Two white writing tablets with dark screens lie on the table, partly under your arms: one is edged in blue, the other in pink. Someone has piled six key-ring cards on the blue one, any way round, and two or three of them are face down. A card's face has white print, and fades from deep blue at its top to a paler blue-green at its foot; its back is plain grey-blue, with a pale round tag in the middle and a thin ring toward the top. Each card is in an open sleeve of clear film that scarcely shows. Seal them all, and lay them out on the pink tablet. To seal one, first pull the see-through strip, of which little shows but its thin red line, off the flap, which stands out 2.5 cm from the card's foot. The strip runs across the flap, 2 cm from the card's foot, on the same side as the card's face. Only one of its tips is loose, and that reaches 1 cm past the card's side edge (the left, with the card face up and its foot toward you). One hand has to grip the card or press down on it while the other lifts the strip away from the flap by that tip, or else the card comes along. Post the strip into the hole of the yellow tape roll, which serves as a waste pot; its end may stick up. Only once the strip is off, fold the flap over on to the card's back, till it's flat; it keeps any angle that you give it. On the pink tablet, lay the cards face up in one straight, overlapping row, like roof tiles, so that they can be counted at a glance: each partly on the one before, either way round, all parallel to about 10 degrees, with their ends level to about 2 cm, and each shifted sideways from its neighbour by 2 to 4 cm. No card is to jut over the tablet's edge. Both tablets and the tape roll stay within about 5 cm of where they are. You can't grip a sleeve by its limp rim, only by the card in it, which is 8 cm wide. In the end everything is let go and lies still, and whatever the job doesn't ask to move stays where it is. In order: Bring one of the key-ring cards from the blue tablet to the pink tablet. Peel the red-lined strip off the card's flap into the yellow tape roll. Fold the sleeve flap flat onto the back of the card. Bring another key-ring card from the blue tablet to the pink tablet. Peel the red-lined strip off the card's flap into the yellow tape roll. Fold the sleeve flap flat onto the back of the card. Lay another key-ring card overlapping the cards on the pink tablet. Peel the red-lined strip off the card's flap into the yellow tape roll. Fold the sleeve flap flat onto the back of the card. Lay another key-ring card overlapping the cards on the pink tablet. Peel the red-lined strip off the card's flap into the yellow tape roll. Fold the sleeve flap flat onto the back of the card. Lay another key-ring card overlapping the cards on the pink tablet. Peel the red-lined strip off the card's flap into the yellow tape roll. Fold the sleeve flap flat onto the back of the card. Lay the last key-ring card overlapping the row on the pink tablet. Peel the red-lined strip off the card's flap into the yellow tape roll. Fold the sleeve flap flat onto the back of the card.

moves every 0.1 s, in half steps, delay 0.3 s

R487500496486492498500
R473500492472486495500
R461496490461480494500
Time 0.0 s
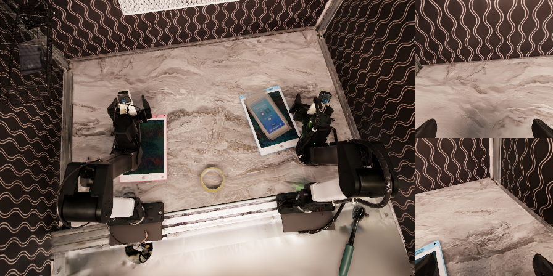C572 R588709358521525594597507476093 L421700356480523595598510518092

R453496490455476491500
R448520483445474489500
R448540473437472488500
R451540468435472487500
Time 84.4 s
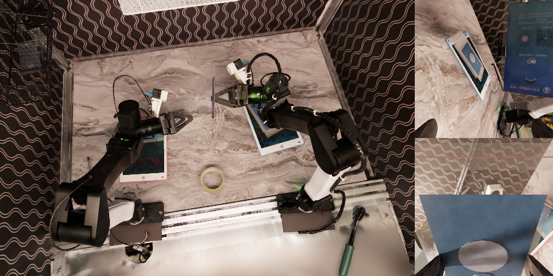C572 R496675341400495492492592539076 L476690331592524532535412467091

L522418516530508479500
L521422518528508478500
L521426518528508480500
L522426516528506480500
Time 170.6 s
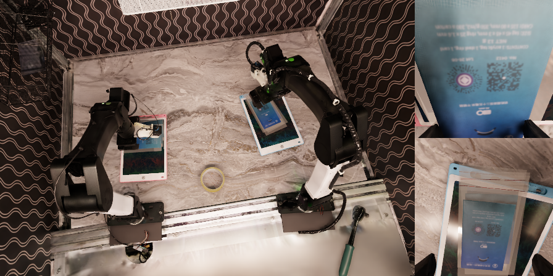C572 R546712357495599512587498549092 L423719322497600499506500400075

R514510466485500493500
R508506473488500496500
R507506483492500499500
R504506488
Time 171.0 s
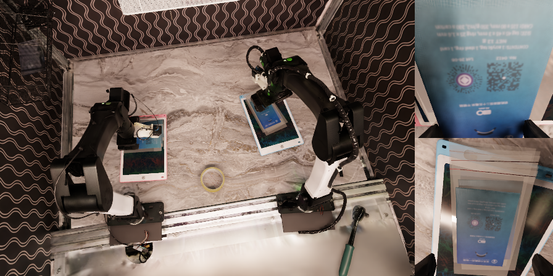C572 R549715354499600503587499549092 L423719322497600499506500400075

R501506492
R501504496
hold
R497498504
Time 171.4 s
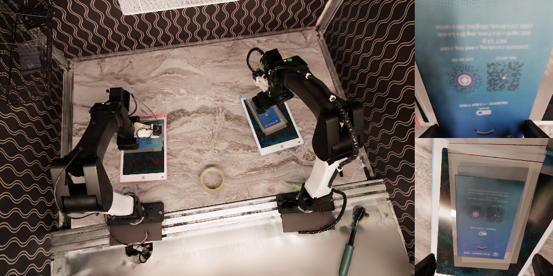C572 R550716351501600499587500549092 L423719322497600499506500400075

R497498504
R499498504
R499498504
R497498504
R497498504
R499498504
R499498504
R497518506502506500500 L500512498497500504490
R497534508500512500500 L500522498497502506490
R497544508500514500500 L500530500497502508490
R497546506498516500500 L497532506499500508490
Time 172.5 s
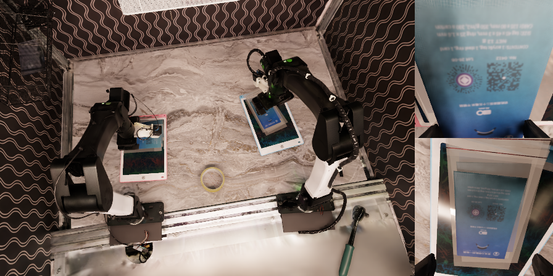C572 R550716351501600499587500549092 L423719322497600499506499400075

R497536506500514500500 L496528510499500508490
R497528506500512500500 L498526510499500508490
R499526504500510500500 L498524510501500506490
R500526500500508500500 L499524508501500506490
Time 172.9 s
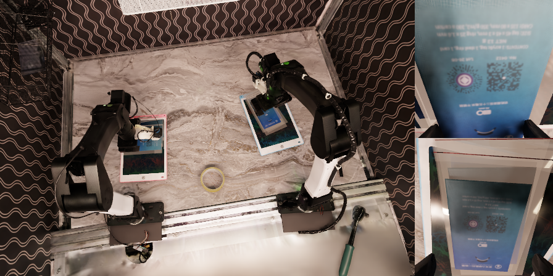C572 R550722352501600499589500545092 L423722320497600498506498400075

R500528498498506500500 L499526508
R500528498 L498524510
R500526500 L498524510
R500522498 L499522508
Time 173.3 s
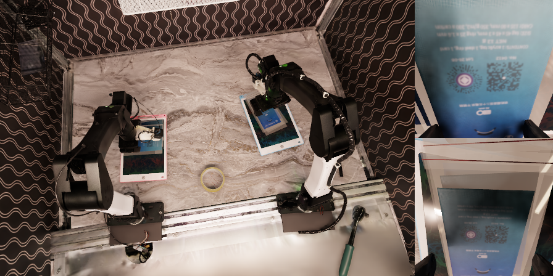C572 R550725352501600499590500543092 L423724320496600498506498400075

R500516498 L499518506
R500510498 L499514506
R500510498 L499512506
R501510496498506500500 L499512506
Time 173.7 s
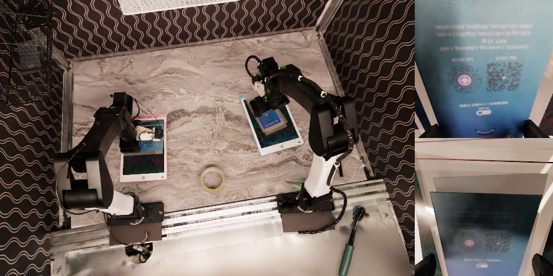C572 R550727352501600499590499543092 L423726321496600498506498400075

R501508496 L499512506
R501506496 L499510506
L499506504
hold
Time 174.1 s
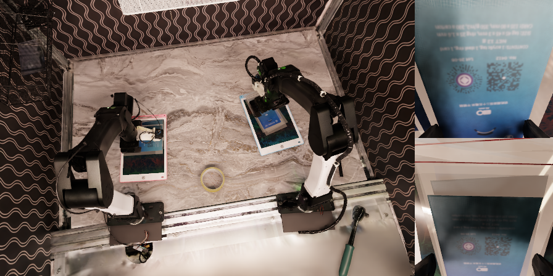C572 R550728352501600499591499542092 L423726321495600498506498400075

hold
hold
hold
hold
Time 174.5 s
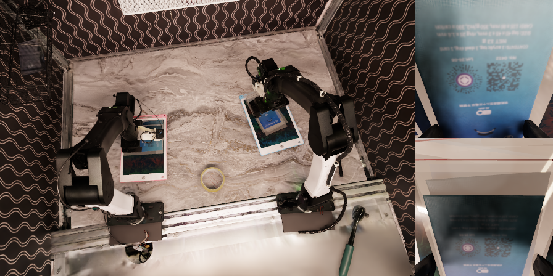C572 R550728352501600499592500540092 L423727321493600498506498400075

R500500500500500500495 L500500500498502500514
R500500500500500500495 L500500500498502500506
R500500500500498500494
R500500500500500500494
R500500500500500500494 L500496502
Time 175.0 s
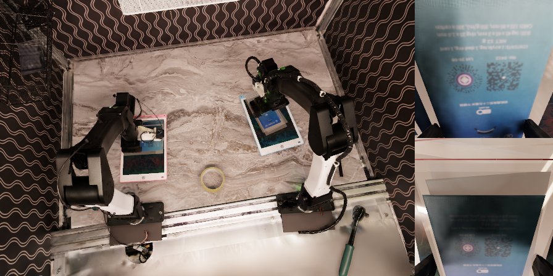C572 R550728352501600499592500540089 L423728321493600498506498400080

R500500500500500500494 L500496502
R500500500500500500494 L500496502
R500500500500500500494
R500500500500500500494
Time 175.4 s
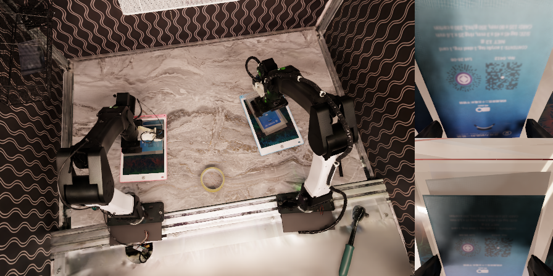C572 R550728352501600499592500540080 L423728321493600497506498400081

R500500500500500500494
R500500500500500500495
R500500500500500500507
hold
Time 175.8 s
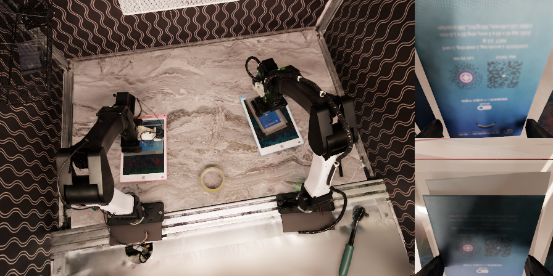C572 R550728352501600499592500540076 L423727322493600497506498400081

hold
hold
hold
R500482500 L500494500500498500512
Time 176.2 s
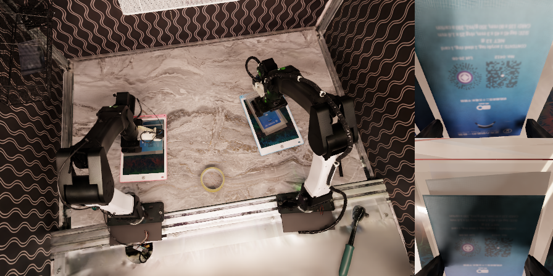C572 R550728352501600499592500540076 L423727322493600497506498400081

R500464500 L500486500500498500512
R476448496500510500500 L500470500500498500507
R452434494500522500500 L500454498
R426444492502536502500 L504446501502490498500
R408462483502544502500 L508440501505480497500
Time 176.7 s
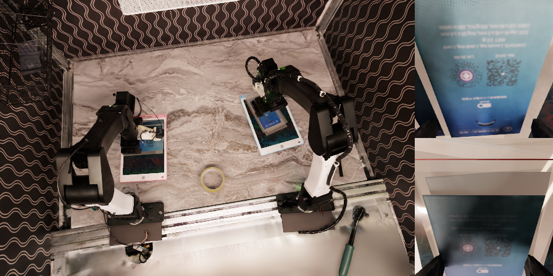C572 R550728352501600498592500540076 L423727322493600497506497400091

R433480479498538500500 L508456499505480497500
R434492481498542500500 L512470498505472493500
R430494484498548500500 L516482499506466491500
R442490493500538500500 L516486503506470491500
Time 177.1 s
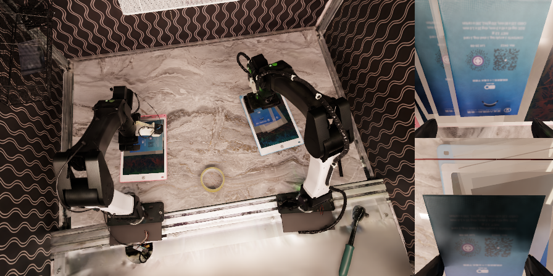C572 R540721351500600500596500527076 L423720323493600498509498400091

R429488488502540502500 L519484509508466491500
R425488488502546502500 L520484513510462489500
R440490492500538500500 L518486511510470491500
R429492488500540500500 L520486513510466489500
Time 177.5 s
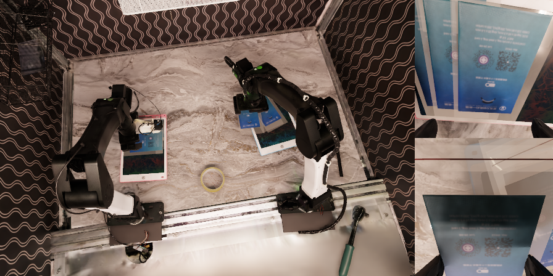C572 R530722349501600498600499509076 L424718323496600497522498402091

R425492486500544500500 L521484518510462489500
R441490488500536500500 L517484517512468490500
R432490485500540500500 L519484519512466490500
R428490484500544500500 L521486518512464490500
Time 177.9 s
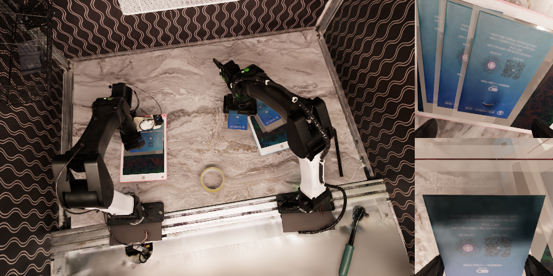C572 R520723347500600498599500490076 L425718324498600498536499407091

R441490488500538500500 L517486517511470492500
R432492483500538500500 L519484521514466490500
R430494481498544500500 L520484526516462490500
R443492487500536500500 L518484525516468490500
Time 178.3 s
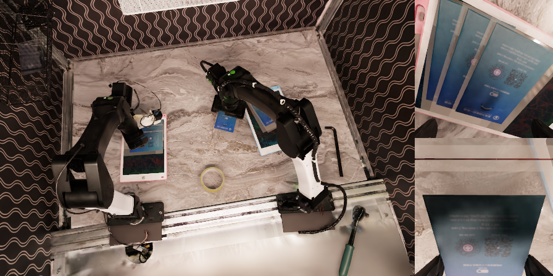C572 R509723346499600498596501472076 L427717325501600499549499413091

R454512484500530500500 L520482528516466490500
R468530483498524498500 L520480528516462488500
R479530493500518498500 L521480530518456489500
R483526495502510498500 L523478532518454489500
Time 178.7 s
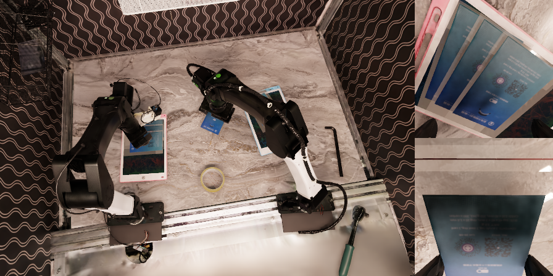C572 R499724345498600499590502456076 L428717326503600501562499421091

R486510498 L525478532518452489500
R490500498 L523478530518450487500
R492498497502500500517 L518480527516462490500
R493498495502500498517 L513482522515474492500
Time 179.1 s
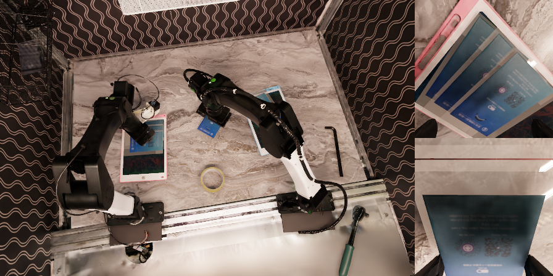C572 R497729344499600497586500448076 L430716328506600505575499434091

R495498493502500498511 L509486518513486494500
R495498495 L508486513511492496500
L508486513511496496500
L508486511511496496500
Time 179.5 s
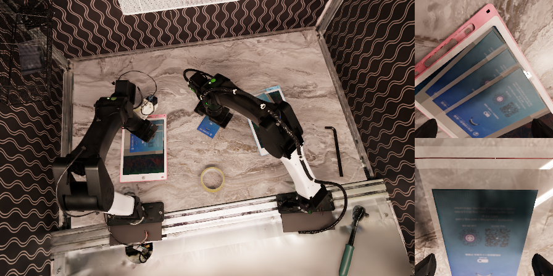C572 R496729344498600498585501447092 L432715330507599508585499447091

R516470503504496499500 L506490511509498495500
R528444501506490499500 L505494507507498497500
R537420498508486499500
R557404497514478502500 L500504498
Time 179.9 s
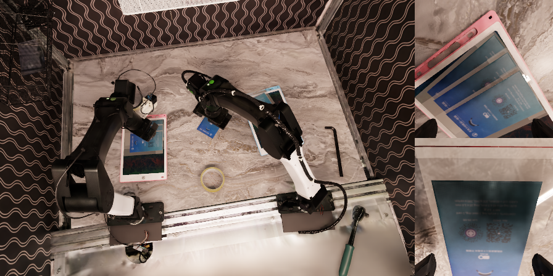C572 R496729343498600498585501448092 L432714331508599512586499449091

R571402499520470503500 L501504496
R583414499520468503500 L501504496
R582426509524466504500 L531502499
R577434513523464506500 L559504501
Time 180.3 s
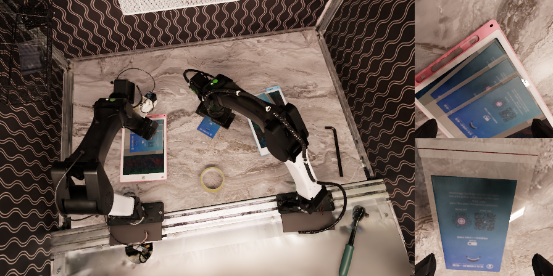C572 R500722340500600500588500453092 L433713332509599514586499450091

R575436510526462504500 L582504505
R548446514521470506500 L556504507
R546446516521470506495 L551506512499492504500
R551448512521468506495 L554506517499492506500
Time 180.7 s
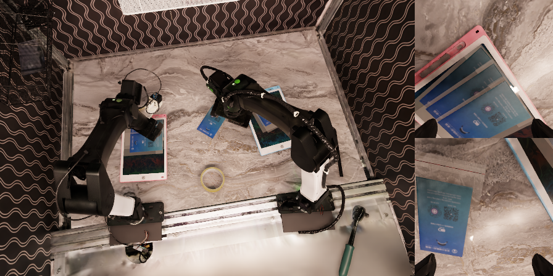C572 R514714338499600507594503466092 L440714331510599514585499447091

R568446507522464504494 L571508522499492506500
R551448508520472503495 L554506519501494504500
R533452511521470506494 L551506521501492504500
R520464511522468504494 L555506521501490504500
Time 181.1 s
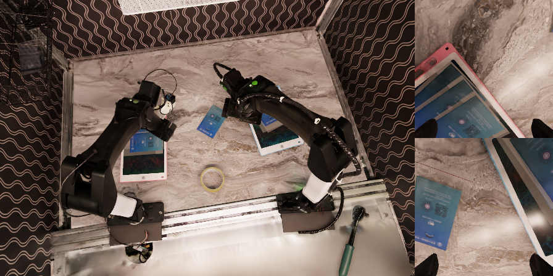C572 R523708338497599513598506479087 L451714331511599513584498446091

R525472508522464504494 L573506524501492506500
R518470511519472505494 L558508520501494506500
R512468516523472506494 L554508519501492506500
R501472516525470506494 L556508519501492506500
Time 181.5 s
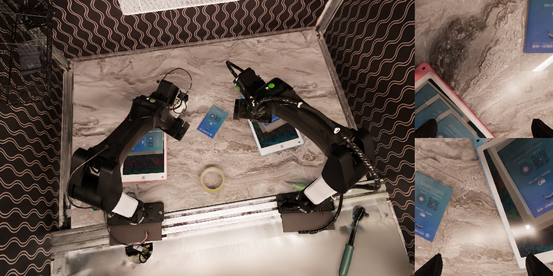C572 R529704337494598518599507492078 L462714332511599513585497447091

R502478514525468506494 L566508521501492506500
R499476516521474506494 L554510515499494506500
R497472520521476507494 L540510513499492508500
R495474519521478507494 L530510513499492508500
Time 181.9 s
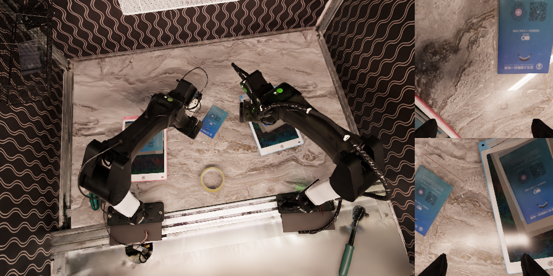C572 R531703336491597524600508505070 L474715333512598513585497447091

R497476516519480507494 L528510515501494508500
R497476516517482507494 L527512510499496508500
R495474517517484509495 L521512509499496508500
R495474515515486508500 L513512510498496510500
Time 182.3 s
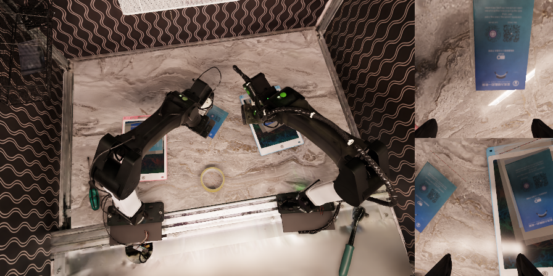C572 R531703337489595528598507516061 L483715334512598513585496448091

R496476512513488508500 L509512510500496510500
R494474511513488508500 L509512510500496510500
R494476511513488508500 L509512510501498508500
R494476511513488508500 L510512512501498508500
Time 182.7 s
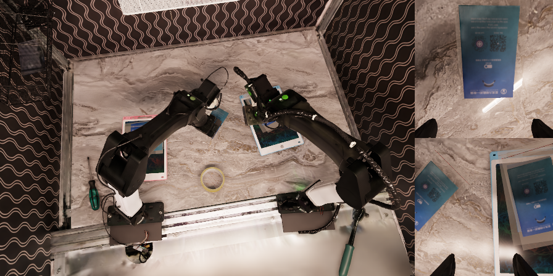C572 R532703337487594530597506522055 L488715334512598513585496448091

R494476511511492510500 L504512511499498508500
R494476511518480511495 L498510510499498508500
R494474511525466510495 L492512509498498510500
R494474511531454511494 L492512509498498510500
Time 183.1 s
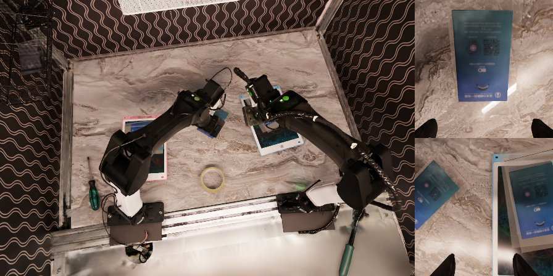C572 R532703338486594531596505526055 L491715334512598513585496448091

R489468516535448512494 L492512509501498508500
R485468520539446512494 L492512509501498508500
R481468519539444512494 L493510507501498508500
R481466519533456511494 L495506505
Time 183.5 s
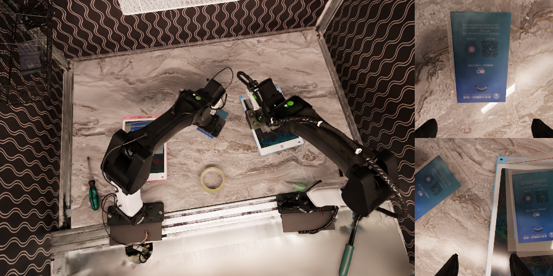C572 R533704337481592535592504539048 L491715335512598513586497448091

R481464519525470510494 L497502504
R481464519518482511494
R485468516515488510494
R488470512513490510494
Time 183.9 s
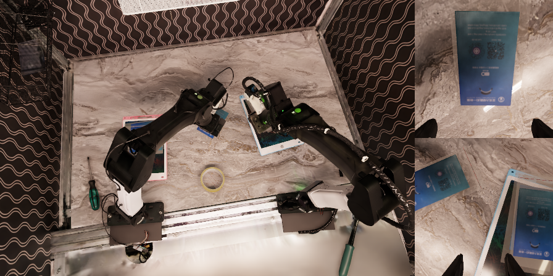C572 R533704337472588539582500557039 L490717336508599513586499449091

R490472513513492510494
R492474511511494510495
R493482507507498507500
R496494501
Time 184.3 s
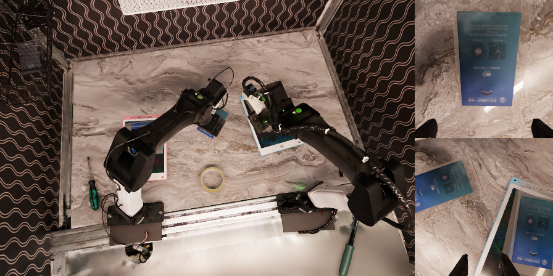C572 R532703338469586541579500561030 L490717336508599514586500449091

hold
hold
hold
hold
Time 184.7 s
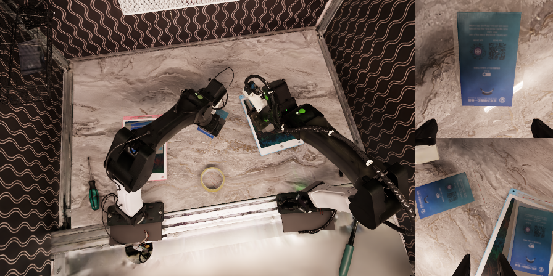C572 R531700340465583544578500563027 L490717336508599514586500449091

hold
L506524503
L509542508
L511556508
L509560506498502500500
L506554503
L504544503
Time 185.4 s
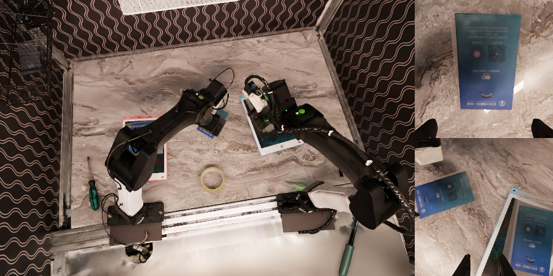C572 R531700339465583543578500563027 L491719337508599514586500449091

L502536500
L500534498
L499534496
L499534496
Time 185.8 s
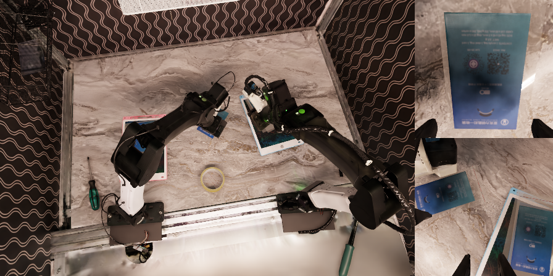C572 R531700339465583543578500562027 L492725338508599513586500449091

L497534493
L497530493
L497524493
L497520493
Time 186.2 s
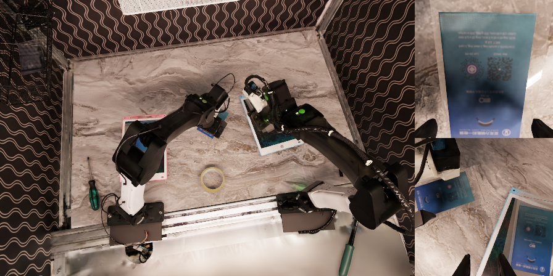C572 R531700339465583543578500562027 L492728338508599514586500449091

L497516493
L495516493
L495516491
L495516491
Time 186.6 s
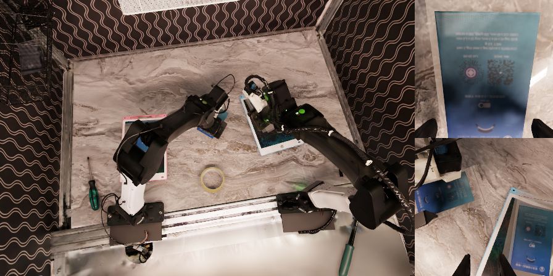C572 R531700339465583544578500562027 L493729338508599514586500449091

L495516493
L499510496
L500504498
hold
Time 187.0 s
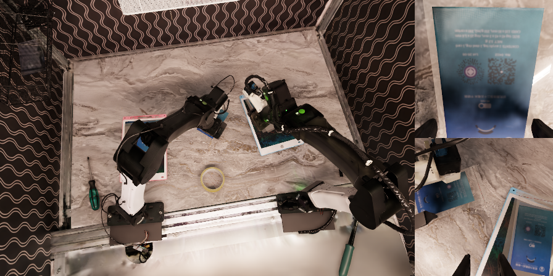C572 R531700339465583544578500562027 L492731338508599514586500449091

hold
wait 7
L498502498500500500470
L498502498500500500470
L496502497498500502483
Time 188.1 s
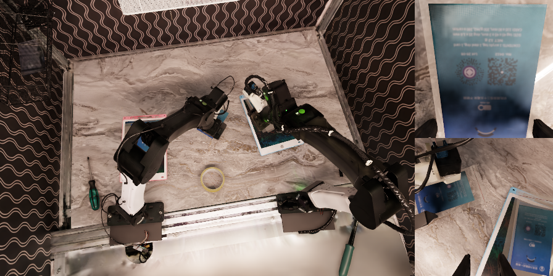C572 R531700339465583543578500562027 L492731338508599514586500449091

L497502495498500502487
L497502495498500502487
L496502497498500502487
L496502497
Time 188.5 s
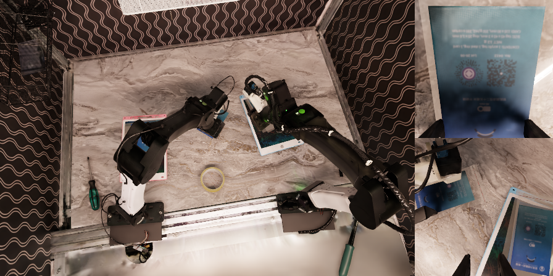C572 R531700339465583543578500562027 L492731338509599514586500449075

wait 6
L498476498
L498452498
R477502504 L490426498495506495490
R454504509 L485404504494510487490
R435506512 L478406511492516476490
R422504520 L469408517491520468490
R421498528 L467418517490524462490
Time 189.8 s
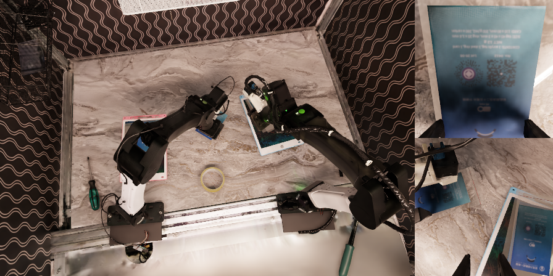C572 R530701339466583543578500562027 L491730335506599508585499447075

R422494532506504503500 L473430514490528462490
R441492527505504505500 L492436511497524467490
R447494526505504505500 L498438512501524468490
R454494523505504505500 L502440512501522470490
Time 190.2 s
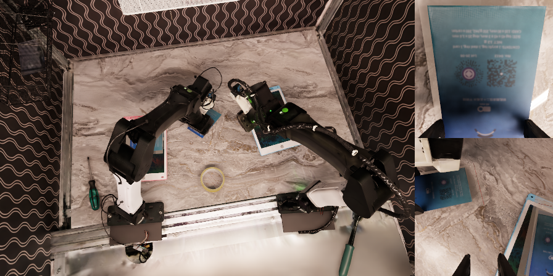C572 R520703339466585541577500564027 L482724336516599496580485443075

R450494522506502503500 L497442516503518472490
R450496518 L495446519502514474490
R465494517 L496454513502514478490
R475494516 L498460512502514478490
